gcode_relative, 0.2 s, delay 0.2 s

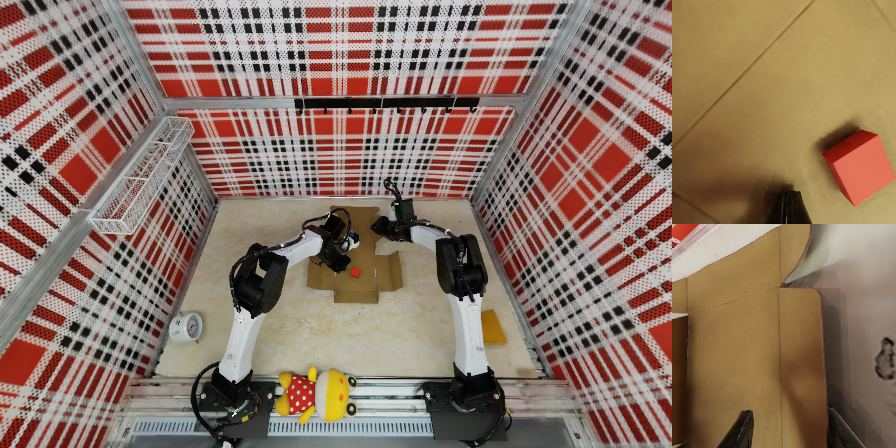R 566 -129 25, 54 46 -71, -5 -82 -57, 39. L 397 12 16, 9 -38 -92, -73 -66 20, 0. Camera -108 27 882, 63 1 -77, 0 -100 -1

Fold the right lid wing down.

T1 G91 G1 X0.5 Y0.2 Z-0.5 A-0.3 B0.1 C-0.1 S35.4
